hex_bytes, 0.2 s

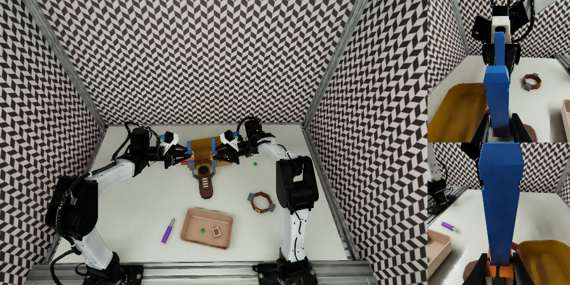R -1 700 510, -98 19 -11, -12 -2 99, 24. L -109 672 495, 98 17 14, 14 3 -99, 24. Camera 892, -1 77 63, 100 1 0

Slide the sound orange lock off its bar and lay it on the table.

8D68017DB800800800FEA8D98027D8800800800FFF
